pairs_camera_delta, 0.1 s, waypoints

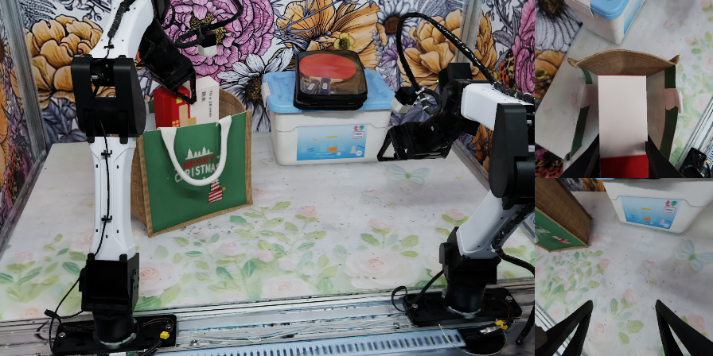R 267 -48 1169, -50 35 79, 83 -7 55, 81. L -169 -174 1180, 35 63 69, 58 44 -69, 41. Camera 717, 0 -86 -50

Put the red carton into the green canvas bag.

R: position x=+0 y=+0 z=+0 rotation rx=-0.3 ry=+0.2 rz=+0.4 grip=+1 | L: position x=+7 y=+18 z=+30 rotation rx=+5.7 ry=+3.2 rz=+1.6 grip=-2
